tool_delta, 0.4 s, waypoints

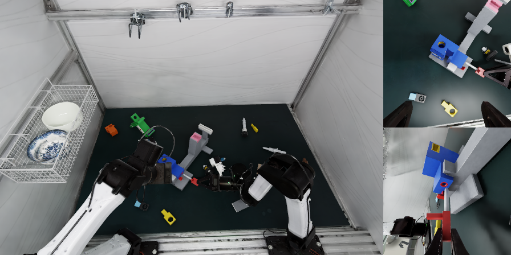R 33 822 377, -97 21 14, 25 92 32, 10. L -129 652 340, 12 85 51, 99 -11 -5, 89. Camera 875, 0 77 64, 100 1 0

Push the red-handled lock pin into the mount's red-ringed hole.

R506497507501500499490 L500500500500500500500
